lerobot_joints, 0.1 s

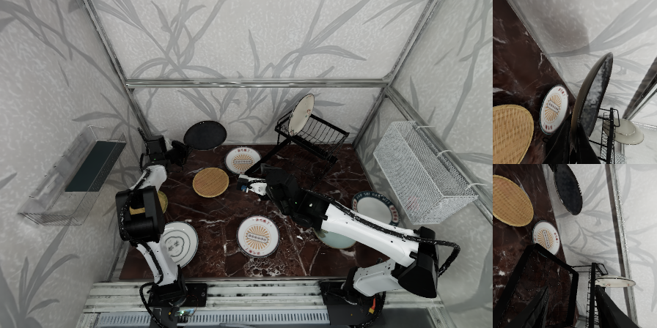R joints 57 84 74 -16 34 -55, 316 7 305, 88 32 -36, 43 -20 88, 52. L joints 11 109 79 2 37 -66, 543 311 198, 81 -45 -37, 27 -28 92, 6. Camera -120 65 883, 64 0 -77, -1 -100 0
{"right_j1.pos": 56.7, "right_j2.pos": 83.7, "right_j3.pos": 73.7, "right_j4.pos": -16.1, "right_j5.pos": 33.7, "right_j6.pos": -54.7, "right_grip.pos": 54, "left_j1.pos": 11.4, "left_j2.pos": 109.2, "left_j3.pos": 79.1, "left_j4.pos": 2.5, "left_j5.pos": 36.6, "left_j6.pos": -66.2, "left_grip.pos": 6}

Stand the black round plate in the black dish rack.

{"right_j1.pos": 57.9, "right_j2.pos": 86.0, "right_j3.pos": 77.5, "right_j4.pos": -19.8, "right_j5.pos": 31.5, "right_j6.pos": -60.7, "right_grip.pos": 60, "left_j1.pos": 10.4, "left_j2.pos": 102.2, "left_j3.pos": 76.1, "left_j4.pos": -3.7, "left_j5.pos": 40.7, "left_j6.pos": -62.4, "left_grip.pos": 0}
